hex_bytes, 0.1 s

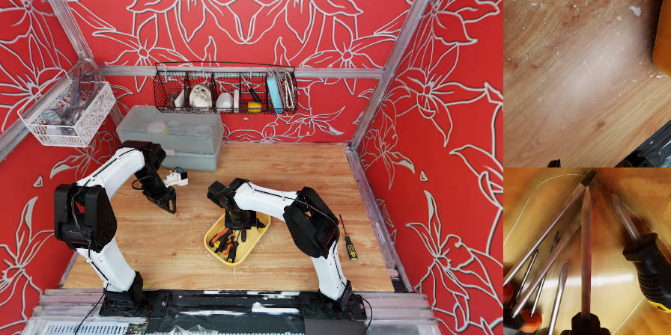R -19 791 404, 11 99 11, 99 -11 0, 15. L -277 715 432, 27 94 -22, 76 -34 -56, 35. Camera 850, 1 75 66, 100 -1 0

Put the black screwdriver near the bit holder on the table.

81180D777800800800FFF800800800800800800A05
